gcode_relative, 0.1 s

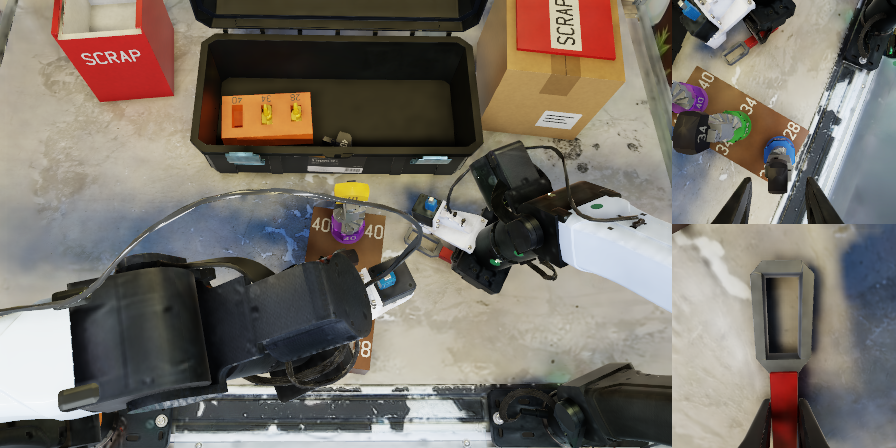R 212 -193 15, 9 19 -98, 86 -50 -2, 16. L 87 0 205, 18 -45 -88, -93 -38 0, 38. Camera 4 9 721, 35 -2 -94, -1 -100 2

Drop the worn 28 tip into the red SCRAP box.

T1 G91 G1 X0.0 Y0.0 Z0.0 A-0.1 B-0.1 C0.2 S35.5
T2 G91 G1 X1.1 Y-1.2 Z-5.7 A-0.6 B0.0 C-0.4 S37.1
